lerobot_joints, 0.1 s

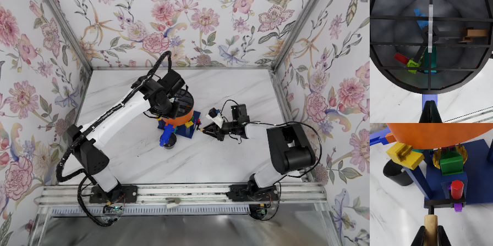R joints 12 91 35 2 -53 -31, 277 -104 72, 17 85 -49, 91 -33 -26, 14. L joints -45 98 101 -76 -7 -23, 276 62 226, 29 -11 -95, -34 -94 1, 0. Camera -159 4 903, 50 -1 -87, -1 -100 0
{"right_j1.pos": 12.2, "right_j2.pos": 90.8, "right_j3.pos": 34.9, "right_j4.pos": 1.9, "right_j5.pos": -52.7, "right_j6.pos": -31.0, "right_grip.pos": 15, "left_j1.pos": -44.7, "left_j2.pos": 97.8, "left_j3.pos": 101.0, "left_j4.pos": -76.5, "left_j5.pos": -6.9, "left_j6.pos": -22.7, "left_grip.pos": 0}

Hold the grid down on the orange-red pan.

{"right_j1.pos": 12.8, "right_j2.pos": 88.7, "right_j3.pos": 32.7, "right_j4.pos": 2.5, "right_j5.pos": -52.5, "right_j6.pos": -30.7, "right_grip.pos": 0, "left_j1.pos": -44.7, "left_j2.pos": 97.8, "left_j3.pos": 101.0, "left_j4.pos": -76.5, "left_j5.pos": -6.9, "left_j6.pos": -22.7, "left_grip.pos": 0}
